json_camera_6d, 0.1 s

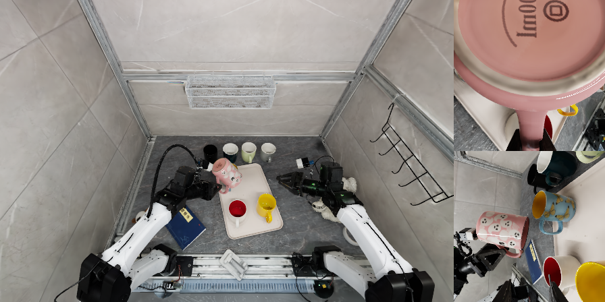R 223 120 748, -81 -13 58, 44 53 73, 33. L -38 152 769, 72 1 69, 69 1 -72, 16. Camera 891, 0 -64 -77
{"right": {"position": [0.223, 0.120, 0.748], "rotation": [0.396, -0.839, 0.373, 0.436, 0.529, 0.728], "gripper": 0.033}, "left": {"position": [-0.038, 0.152, 0.769], "rotation": [0.014, -1.000, -0.001, 0.690, 0.010, -0.724], "gripper": 0.016}}

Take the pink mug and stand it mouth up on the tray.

{"right": {"position": [0.214, 0.094, 0.721], "rotation": [0.413, -0.844, 0.341, 0.234, 0.460, 0.856], "gripper": 0.034}, "left": {"position": [-0.006, 0.118, 0.738], "rotation": [-0.197, -0.979, -0.047, 0.591, -0.080, -0.803], "gripper": 0.000}}
